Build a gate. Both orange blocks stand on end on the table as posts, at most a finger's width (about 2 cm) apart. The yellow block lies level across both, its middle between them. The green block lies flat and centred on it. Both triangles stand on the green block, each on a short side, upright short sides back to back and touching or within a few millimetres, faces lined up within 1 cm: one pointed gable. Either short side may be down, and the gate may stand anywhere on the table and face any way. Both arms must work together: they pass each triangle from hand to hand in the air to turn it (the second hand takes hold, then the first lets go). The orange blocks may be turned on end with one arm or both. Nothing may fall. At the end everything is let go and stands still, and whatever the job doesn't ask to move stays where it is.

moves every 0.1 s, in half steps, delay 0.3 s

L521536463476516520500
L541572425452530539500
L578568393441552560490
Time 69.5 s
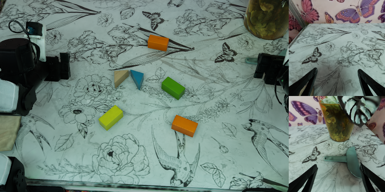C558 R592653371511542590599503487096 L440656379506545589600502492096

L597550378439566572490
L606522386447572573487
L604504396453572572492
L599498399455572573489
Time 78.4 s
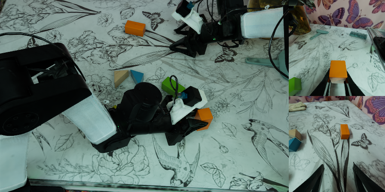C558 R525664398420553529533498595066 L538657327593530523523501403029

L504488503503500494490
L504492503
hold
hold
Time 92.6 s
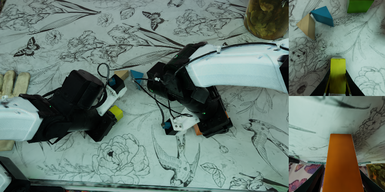C558 R551661331553584510478502598064 L482668334540580544571502430029

R529424506523532527500 L492500490495500505490
R559424510533544537500 L487496483490502508490
R593434514540554545500 L500470482490508508490
R604448520543556549500 L518444483490516508490
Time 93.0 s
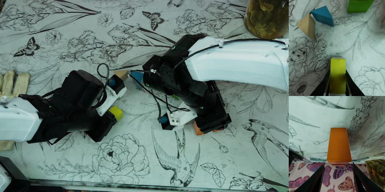C558 R549654331550586511482499598064 L481668334540580544571502430029

R607464527545556554500 L564414494498524502490
R603472535546552556500 L600400501503530496490
R603478536548550556500 L625412496503534494490
R603482538549546552500 L634432492500536498490
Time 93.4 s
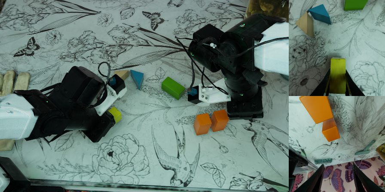C558 R562644331538592514507482598064 L481666331539583540570502428029

R593490533544540543500 L644452485500538502490
R586494531540536534500 L652456485500540502490
R560498528534524523500 L658466486502540500490
R544498525528516516500 L660476486502540498490
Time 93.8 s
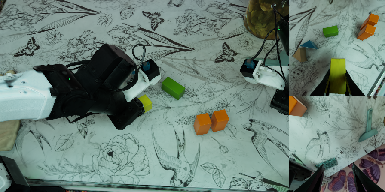C558 R585641331521595522548470582064 L500650331548581534556501417029

R522496523521506508500 L645494490502536498490
R510492522518500503500 L632506491500534498490
R502490521516498501500 L595514494500524498490
R502490519515498499500 L570516497500518498490
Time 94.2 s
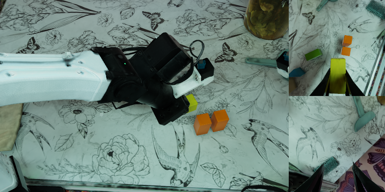C558 R599643331513595529570470565064 L528645328555581522536502407029

R502490519515500499500 L539510499500510498490
R502488519515500499500 L528500503502508498490
R502488519515500499500 L521494506503504496490
R503490517513500498500 L519494506503504496490
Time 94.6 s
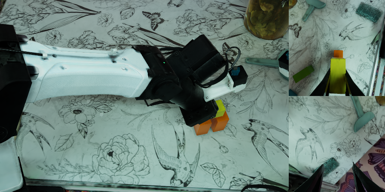C558 R599643331512595530570470565064 L541648326556581515525501403029

R502494513508500500500 L518498503
R503498507 L518498503
L516498503
L512498502
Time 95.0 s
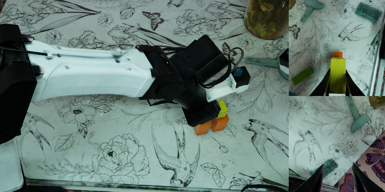C558 R599642333513593535570467563064 L542648327556581515524502403029

L506498501
L504498503
L504498501
L504498503
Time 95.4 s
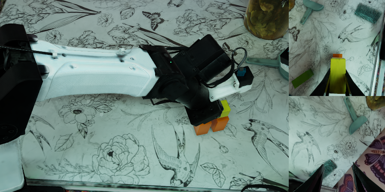C558 R600642334513592536570466562064 L543648327557581515523502403029

L502498502
hold
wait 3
L501506504
L503512507500500498490
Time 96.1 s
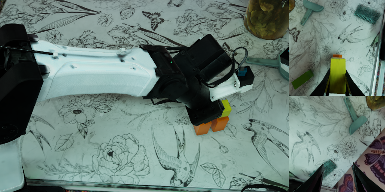C558 R600642334513592536570466563064 L544648327557581515522502403029

L503518507
L500524508
L495528505
L490532500
L486532497497498506490
L486530497497498506490
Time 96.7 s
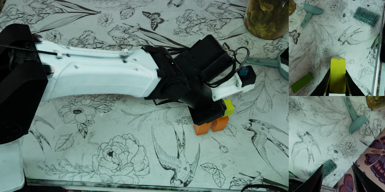C558 R600642334513592536570466563064 L546648328560579515522502402029

L488524500497498506490
L486522499497498506490
L486522499497498506490
L486522499497498506490
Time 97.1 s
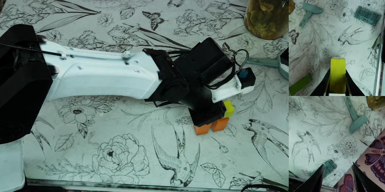C558 R600642333513592536570466563064 L546650328560579515522502402029

L488520500
L492512500
L494506501
L496502501
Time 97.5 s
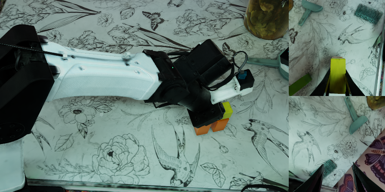C558 R600642333513592536570466563064 L545651327559580515522502402029

L496500501
L499496504
L499496504
L500496502
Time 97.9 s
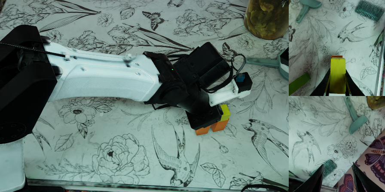C558 R600642333513592536570466563064 L545653327558580514522502402029

hold
hold
hold
hold
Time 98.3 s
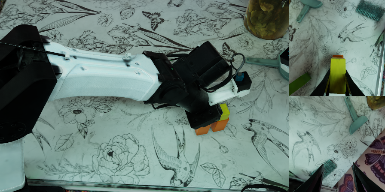C558 R600642333513592536570466563064 L544653327558581514522502402029

hold
L500496500500500500537
L500496500500500500537
L500496500500500500524
L498498498
L491492496500500502500
L485486495497500504500
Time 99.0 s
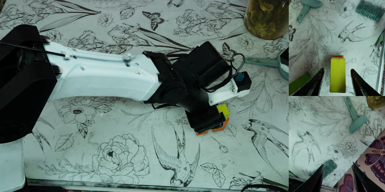C558 R600642333513592536570466563064 L544653327558581514522502402064

L475468491497502504500
R500500500500504500500 L472448488500506502500
R473500521500510508500 L449426500503512494500
R447500543499516514500 L428416512506520491500
R398498572498512522500 L396438533509526487506
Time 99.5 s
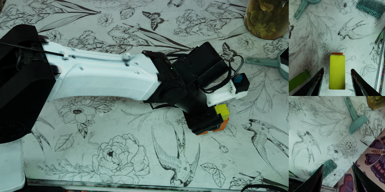C558 R600642333513592536570466563064 L543653327555582513522501402064

R369488595499510524500 L373468542510532490506
R348486599501506525500 L361506546509534494507
R339492593501502527500 L362520548509536494500
R330502579501500527500 L364532551510536492500
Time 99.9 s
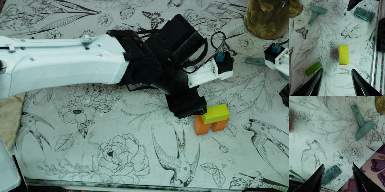C558 R589645339506595530572475565064 L530640332561578513518502402068

R325508572501500529500 L365536553512536490500
R319520560502498531500 L368548558512532490500
R317528552502498531500 L370556558510528492500
R335536533501496529500 L390572552501520494500
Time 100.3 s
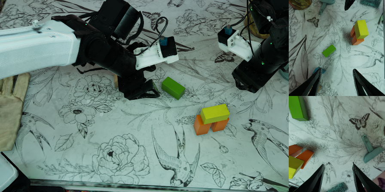C558 R563647351495597526570485570064 L506644346564576511512505401073

R351540520501496527500 L404584542491514496500
R395532508500498520500 L440566525489510494500
R426522502501498515500 L466544518491506494500
R454506507502500511500 L493518505495506493500
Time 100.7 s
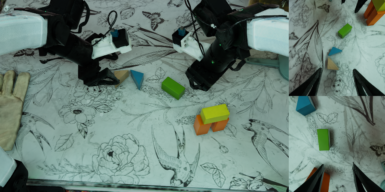C558 R540655356485596521567494574064 L484651359565575513510508401073

R469496510505502507500 L505504497497508493500
R478496508503502505500 L509500494497508493500
R480494508503502505500 L510500492497506493500
R482494509 L508502491495506495500
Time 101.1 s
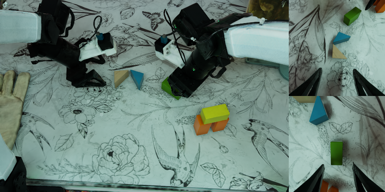C558 R528661355478596519565500576064 L475661364565575509510503401073

R482494509 L508504489495506495500
R484494509 L506504491496504497500
R488492508 L504502493
R493494505 L501500494
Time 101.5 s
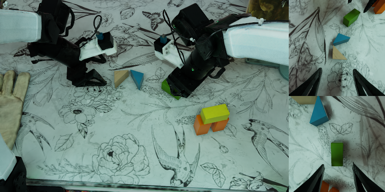C558 R528661355478596519566500575064 L475660364566574509509504401073

R497496504 L501500494
hold
hold
hold
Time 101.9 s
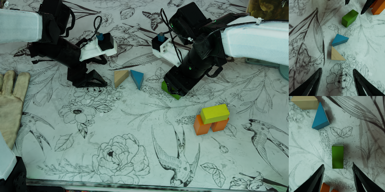C558 R526661356477595520566500575064 L476660364567574507508502400073

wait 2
R497510504502500500500 L508508502
R492520509504498503500 L517516505502498500500
R490530510 L525524507
R491540506 L529534506
R494544501498498498500 L527538505
